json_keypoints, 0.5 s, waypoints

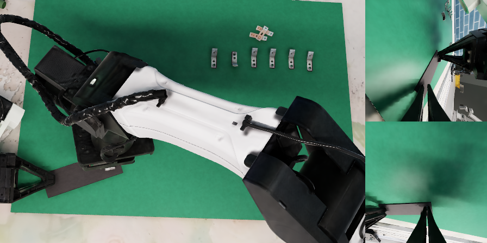R 231 33 23, -4 5 -100, 19 -98 -6, 1. L 198 132 19, 8 -85 -52, -19 -52 83, 6. Camera 1 -3 854, 32 -8 -94, -4 -100 7
{"right": {"points": [235.7, 27.2, 142.5, 229.0, 43.4, 23.3, 232.9, 23.1, 22.1]}, "left": {"points": [187.5, 234.3, 80.7, 195.1, 125.3, 29.4, 200.0, 139.1, 7.7]}}

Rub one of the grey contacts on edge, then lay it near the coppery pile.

{"right": {"points": [217.3, 79.0, 139.5, 211.0, 96.1, 20.5, 214.7, 76.5, 19.1]}, "left": {"points": [177.3, 237.9, 69.1, 183.6, 133.8, 8.1, 186.8, 150.1, -13.4]}}
